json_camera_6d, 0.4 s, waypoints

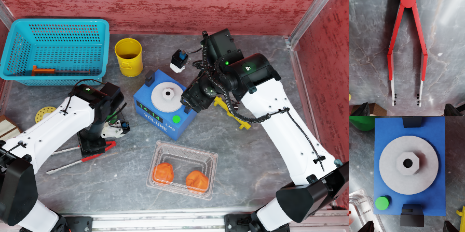R 46 -63 697, -44 11 89, 58 -73 37, 59. L -268 85 779, -38 47 80, 34 87 -35, 67. Camera 851, 6 -39 -92
{"right": {"position": [0.046, -0.063, 0.697], "rotation": [-0.688, -0.677, -0.260, 0.576, -0.728, 0.372], "gripper": 0.059}, "left": {"position": [-0.268, 0.085, 0.779], "rotation": [0.862, -0.142, 0.486, 0.340, 0.874, -0.348], "gripper": 0.067}}

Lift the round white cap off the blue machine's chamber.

{"right": {"position": [0.015, -0.076, 0.719], "rotation": [-0.669, -0.688, -0.281, 0.599, -0.723, 0.344], "gripper": 0.060}, "left": {"position": [-0.268, 0.085, 0.779], "rotation": [0.863, -0.141, 0.485, 0.339, 0.874, -0.348], "gripper": 0.068}}
